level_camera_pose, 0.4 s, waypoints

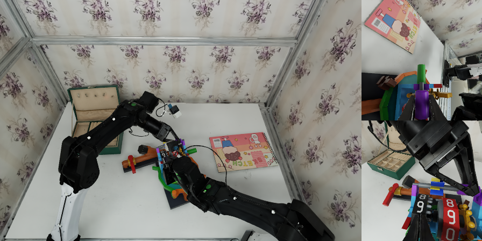R -40 693 398, -50 41 76, 86 9 51, 0. L -5 689 484, 83 51 -23, 25 -70 -67, 17. Camera 867, 1 76 65, 100 -2 0
R490673350450541576586509551000 L499672371583551477525430433017

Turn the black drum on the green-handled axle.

R490674349450542576585509551000 L499672371582552478526430433000
